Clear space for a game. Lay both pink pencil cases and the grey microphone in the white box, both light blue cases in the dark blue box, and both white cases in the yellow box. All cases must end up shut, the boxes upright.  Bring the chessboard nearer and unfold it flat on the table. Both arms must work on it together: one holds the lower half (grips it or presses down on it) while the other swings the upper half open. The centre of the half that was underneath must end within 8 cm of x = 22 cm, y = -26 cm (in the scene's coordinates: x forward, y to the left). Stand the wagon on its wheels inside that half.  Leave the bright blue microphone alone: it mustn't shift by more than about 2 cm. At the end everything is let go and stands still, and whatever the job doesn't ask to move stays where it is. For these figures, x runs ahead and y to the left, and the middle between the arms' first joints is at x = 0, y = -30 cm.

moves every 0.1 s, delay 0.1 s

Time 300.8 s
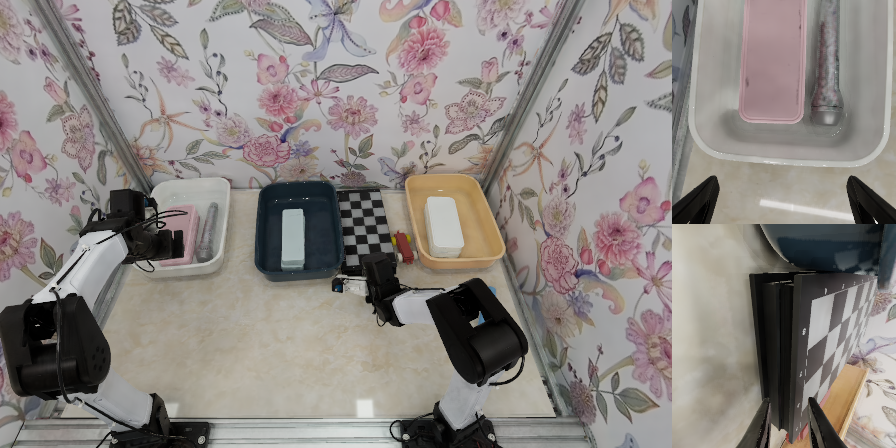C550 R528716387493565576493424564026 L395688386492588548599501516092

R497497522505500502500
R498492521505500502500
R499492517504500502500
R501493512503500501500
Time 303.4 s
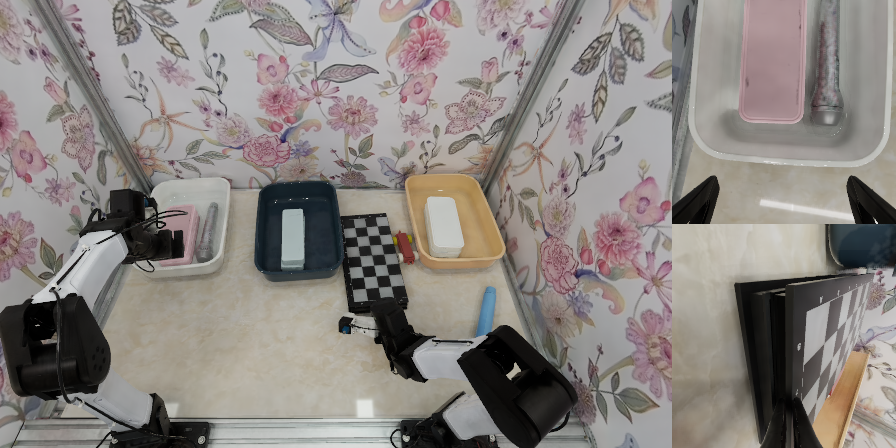C550 R531715358490559580494420559006 L395688386492588548599501516092

R514502457500507501495
R515501458500508502495
R514501461501509502495
R514500463501509502495
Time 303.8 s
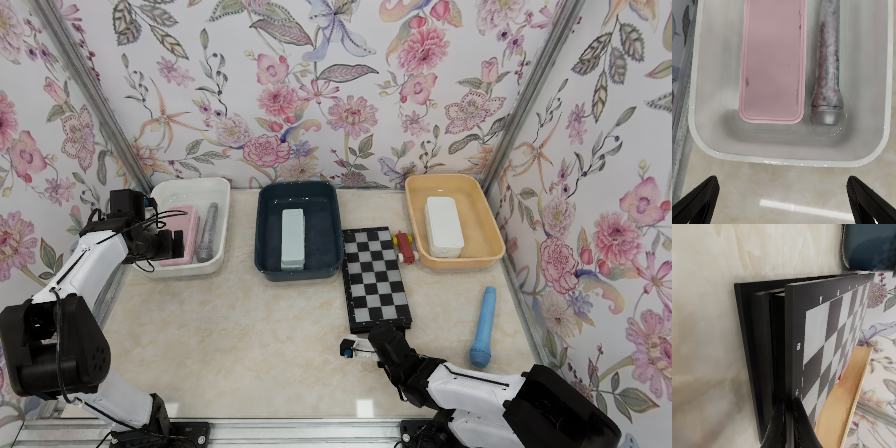C550 R532715345489560579495420560006 L395688386492588548599501516092

R513501468501510502495
R512501471501510503495
R511502475501509502495
R509501477500509503495
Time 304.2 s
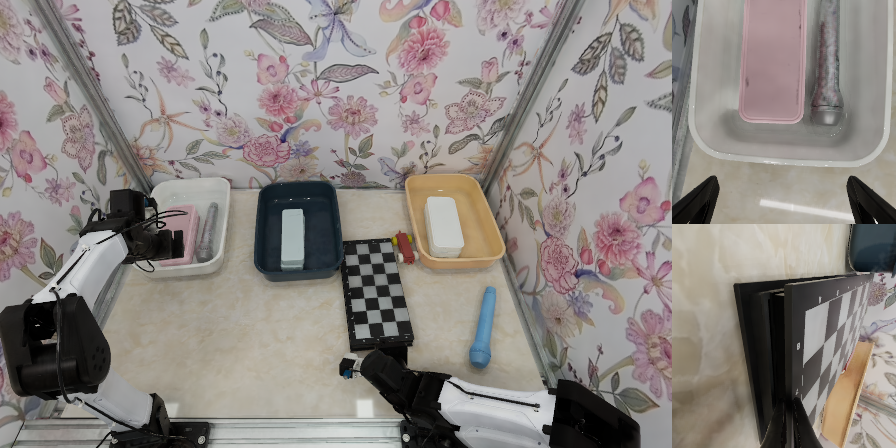C550 R531715335489559580496419559006 L395688386492588548599501516092

R508501479499509503495
R507501479499509503495
R506500481499509503495
R507501482499508503495
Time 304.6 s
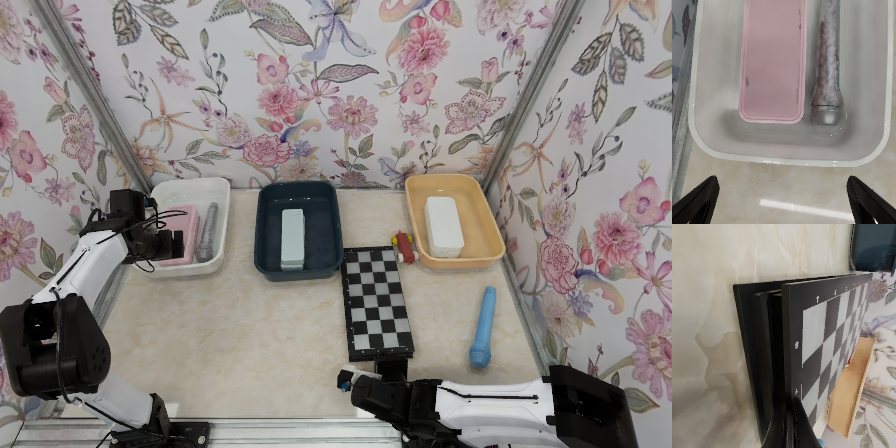C550 R530715328490560580499420560000 L395688386492588547599501516092

R509502482499508502500
R500500500500500500500
R500500500500500500500
R500499502
